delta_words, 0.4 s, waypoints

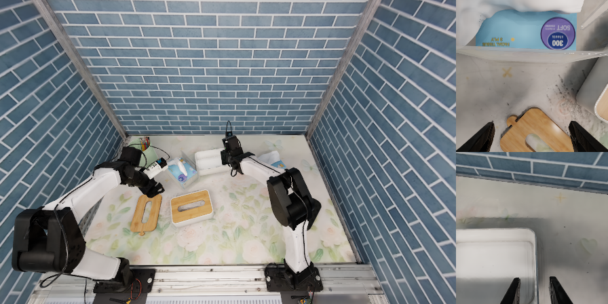R 12 696 568, -15 67 73, 98 0 21, 30. L -314 700 392, 25 92 30, 73 2 -68, 80. Camera 797, 1 77 64, 100 -1 0

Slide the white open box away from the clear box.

R tipaway 0 close 1 L left 53 down 32 near 3 tipnear 1 cw 37 tipleft 3 close 7
